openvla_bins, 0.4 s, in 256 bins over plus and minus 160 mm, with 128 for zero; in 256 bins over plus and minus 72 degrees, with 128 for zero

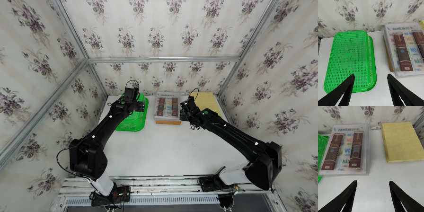R 189 55 723, 8 -4 100, 99 7 -8, 69. L -146 -4 759, 9 -4 99, 99 11 -9, 70. Camera 786, 0 -65 -76

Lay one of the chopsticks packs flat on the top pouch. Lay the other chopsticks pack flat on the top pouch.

done
